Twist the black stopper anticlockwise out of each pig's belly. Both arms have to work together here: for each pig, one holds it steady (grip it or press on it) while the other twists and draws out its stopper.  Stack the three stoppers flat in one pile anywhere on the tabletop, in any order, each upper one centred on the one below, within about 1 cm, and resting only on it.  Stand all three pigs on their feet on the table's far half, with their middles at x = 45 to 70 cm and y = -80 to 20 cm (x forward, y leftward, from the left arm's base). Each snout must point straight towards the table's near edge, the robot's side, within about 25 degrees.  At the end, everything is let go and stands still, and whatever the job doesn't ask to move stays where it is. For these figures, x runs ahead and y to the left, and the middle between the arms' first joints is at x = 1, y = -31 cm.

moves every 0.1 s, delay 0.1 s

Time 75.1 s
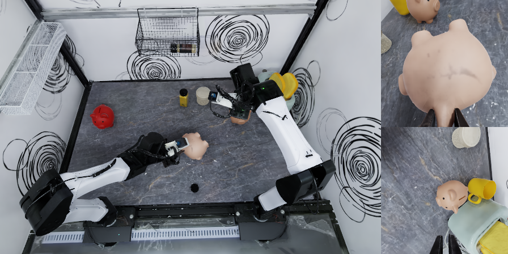C559 R542662367497588548524454585008 L489698339571553546538527411022

L491467498527523487490
R490499495501500504500 L491467497527524487490
R479497490502501508500 L490467495527525487490
R468494482502503512500 L492468493526524488490
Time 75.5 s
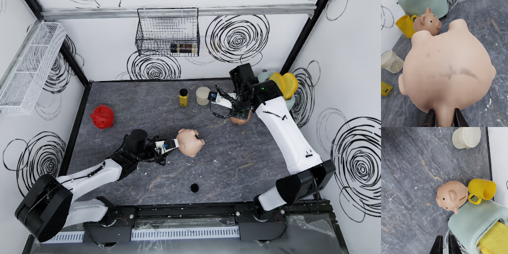C559 R540662366495587548524454586008 L482693343582538543526542413022

R464493477502505516500 L494471491524522489490
R464494475501506517500 L495477489521521490490
R466495474500507518500 L494482489519520491490
R466495473499507518500 L493484490518519492490
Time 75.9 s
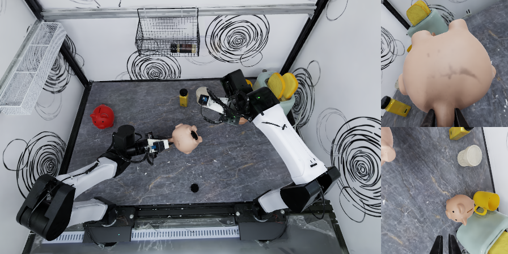C559 R528659357484585550530456585008 L479687344590524536517556419022

R467494473499507518500 L493484489518518493490
R468494472498507518500 L492483489518518493490
R468494472497508518500 L492482491518518493490
R469495472496508518500 L492481492518518493490
